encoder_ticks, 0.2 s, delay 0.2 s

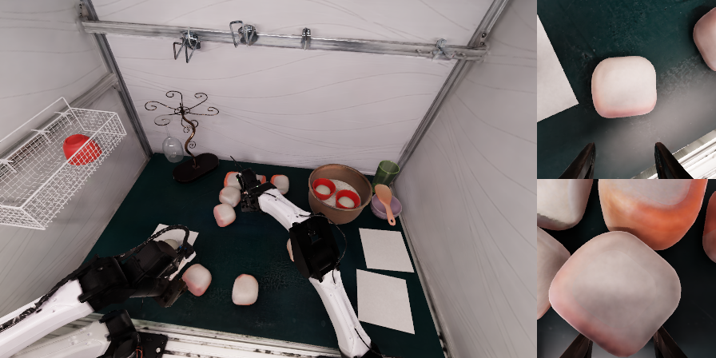R joints 38 144 124 -40 12 20, 502 34 32, 52 13 -85, 25 -97 1, 49. L joints -41 44 35 -57 -4 -10, 144 198 98, 36 -22 -91, -51 -86 1, 51. Camera -91 -58 804, 69 4 -72, 10 -99 4
2477,3685,3455,1598,2186,2274,49,1585,2543,2447,1397,1999,1938,51

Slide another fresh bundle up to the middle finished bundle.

2487,3598,3427,1542,2191,2284,49,1587,2543,2334,1511,1999,1943,50
